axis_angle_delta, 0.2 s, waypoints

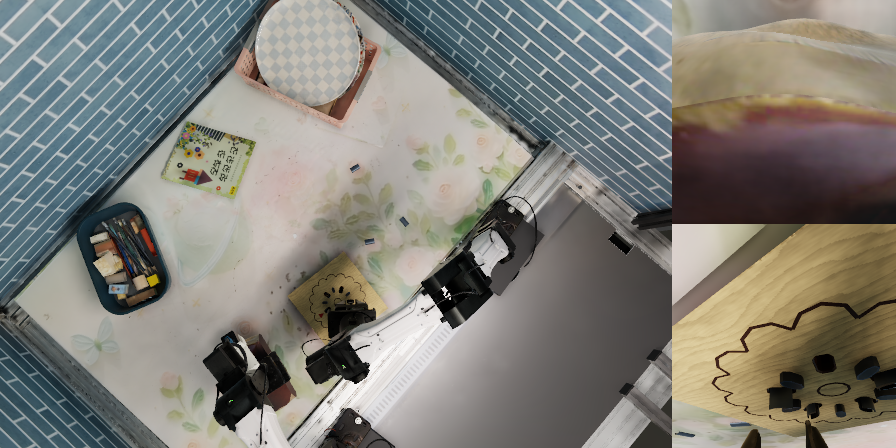R 173 14 59, 26 -33 -91, 78 63 0, 24. L 238 251 98, -2 1 -100, -34 -94 0, 74. Camera 239 -26 1283, 6 -7 -100, -80 -60 0

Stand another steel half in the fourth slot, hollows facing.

right position: 0.9 -1.9 1.1; rotation: 0.32 -0.02 -0.95 12.1; gripper: 2.3
left rotation: -0.30 -0.95 0.05 0.1; gripper: 3.4
